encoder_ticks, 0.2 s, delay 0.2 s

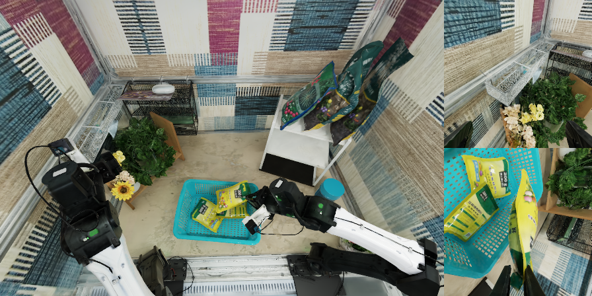R joints 55 57 54 -34 1 -88, 187 -46 234, 45 63 -63, 39 49 78, 16. L joints 33 49 89 -51 1 -1, 210 428 475, 83 52 -21, 53 -85 0, 94. Camera -98 60 895, 63 -1 -78, -3 -100 -1
2677,2700,2659,1658,2062,1042,16,2426,2610,3066,1468,2064,2042,94

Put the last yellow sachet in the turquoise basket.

2807,2965,2803,1698,2197,1162,0,2426,2610,3066,1468,2064,2042,94
